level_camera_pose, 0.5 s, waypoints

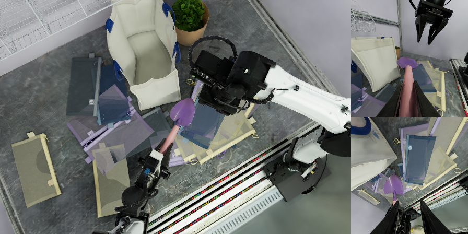R 98 784 244, -18 98 3, 90 18 -39, 43. L -27 855 141, 46 0 89, 89 0 -46, 23. Camera 1010, 0 97 26, 100 0 0
R524696311482598503590518461043 L493714285546500589589500454023

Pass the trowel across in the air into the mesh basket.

R530702320486598512594509534017 L468701271548495588588498452016
